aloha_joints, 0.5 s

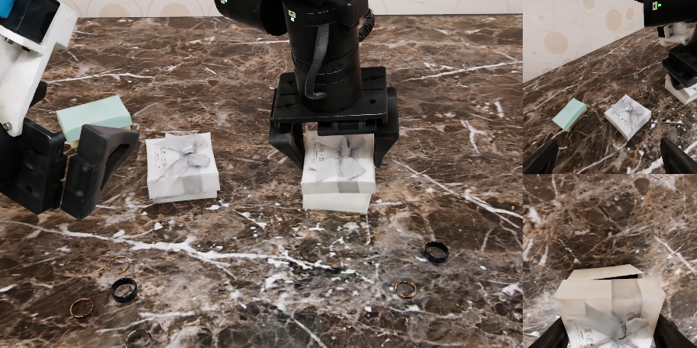R joints 46 115 86 -62 14 55, 287 -71 54, 16 -19 -97, -16 -97 16, 74. L joints -45 29 10 -1 -18 6, 223 162 147, 86 -40 -32, -48 -85 -21, 94. Camera -146 9 397, 76 0 -65, 0 -100 -1
[-0.783, 0.508, 0.174, -0.015, -0.307, 0.109, 0.99, 0.796, 2.004, 1.493, -1.086, 0.252, 0.954, 0.78]

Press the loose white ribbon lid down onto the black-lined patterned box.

[-0.783, 0.508, 0.174, -0.015, -0.307, 0.109, 1.00, 0.654, 2.008, 1.458, -1.033, 0.002, 0.787, 0.75]
